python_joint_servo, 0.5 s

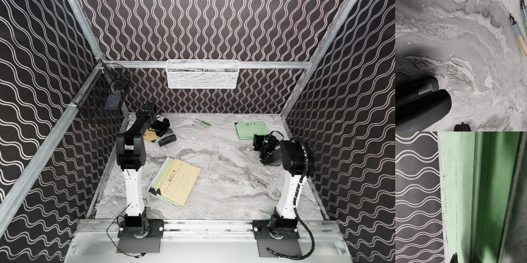R joints -4 123 51 52 -7 88, 519 -322 36, 93 4 -37, -37 -1 -93, 12. L joints -1 131 111 -51 34 -30, 514 215 90, 27 -54 -80, 33 -73 60, 0. Camera -118 53 879, 63 0 -78, 0 -100 0
right.servo_j([-0.067, 2.155, 0.885, 0.901, -0.120, 1.535])
right.gripper.move(0.012)
left.servo_j([-0.011, 2.291, 1.930, -0.884, 0.588, -0.527])
left.gripper.move(0.000)

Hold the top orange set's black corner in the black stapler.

right.servo_j([-0.045, 1.947, 0.639, 0.910, -0.188, 1.490])
right.gripper.move(0.022)
